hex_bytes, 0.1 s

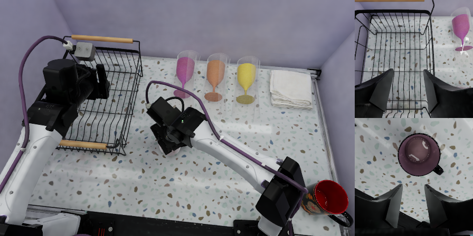R -19 730 261, -21 93 30, 83 2 55, 44. L -255 593 419, 8 49 87, 100 1 -10, 57. Camera 867, 0 90 44, 100 0 0

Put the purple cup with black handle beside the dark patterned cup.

8497C88178147F97F17BA800800800800800800591
